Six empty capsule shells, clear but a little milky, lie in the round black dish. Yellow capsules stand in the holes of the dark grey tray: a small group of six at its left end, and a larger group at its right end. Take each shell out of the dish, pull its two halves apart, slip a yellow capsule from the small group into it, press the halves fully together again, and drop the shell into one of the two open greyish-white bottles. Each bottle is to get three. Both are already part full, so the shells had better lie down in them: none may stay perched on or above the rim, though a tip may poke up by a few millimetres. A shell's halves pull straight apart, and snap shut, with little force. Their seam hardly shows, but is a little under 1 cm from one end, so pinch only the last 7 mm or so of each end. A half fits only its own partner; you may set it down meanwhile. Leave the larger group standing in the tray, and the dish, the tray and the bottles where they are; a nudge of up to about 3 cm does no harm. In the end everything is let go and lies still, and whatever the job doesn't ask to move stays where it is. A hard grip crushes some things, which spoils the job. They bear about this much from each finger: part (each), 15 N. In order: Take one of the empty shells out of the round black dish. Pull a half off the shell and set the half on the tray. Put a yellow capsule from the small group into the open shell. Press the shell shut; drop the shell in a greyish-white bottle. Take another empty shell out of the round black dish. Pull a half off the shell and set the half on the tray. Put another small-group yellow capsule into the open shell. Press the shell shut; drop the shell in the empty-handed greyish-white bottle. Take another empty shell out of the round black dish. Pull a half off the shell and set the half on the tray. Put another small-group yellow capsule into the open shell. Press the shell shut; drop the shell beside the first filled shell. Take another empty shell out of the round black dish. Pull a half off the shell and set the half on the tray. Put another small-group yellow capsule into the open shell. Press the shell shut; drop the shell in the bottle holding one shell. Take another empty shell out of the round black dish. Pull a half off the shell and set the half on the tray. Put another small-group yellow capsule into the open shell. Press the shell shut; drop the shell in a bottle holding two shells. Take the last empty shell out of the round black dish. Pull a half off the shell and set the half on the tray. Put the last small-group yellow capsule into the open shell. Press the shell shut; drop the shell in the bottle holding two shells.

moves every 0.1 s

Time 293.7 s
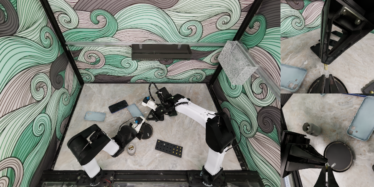C549 R510691359435576495543542580004 L508697357567522571573501431009

R501497501
R501497501
R501497501
R501497501
R501497501
R500497501
R500497501 L500500500496499494500
R500497501 L500500501491497488500
R500497501 L501500501488496485500
R500497501 L500499501488496484500
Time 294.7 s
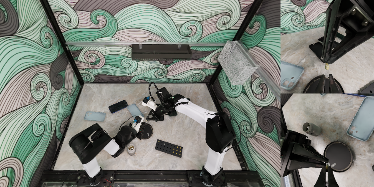C549 R510691359435576495543542580004 L508697357567522571574489433009

R500498500 L501495501492497488500
R500497501 L500493501497498491500
R501498501 L501490501500499494500
R500498501 L501488502503499494500
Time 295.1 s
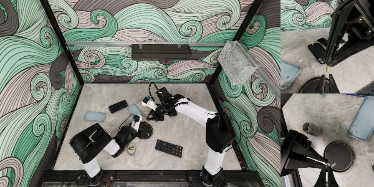C549 R510691359435576495543542580004 L508696357567519571574480436009

R500498500 L500491501502500496500
L500494501502500497500
L500496501
L500497500
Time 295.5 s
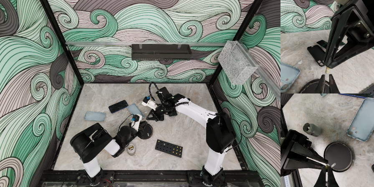C549 R510690359435576496543542580004 L508695357568517572573479435009

L499498500
L499498500
hold
hold
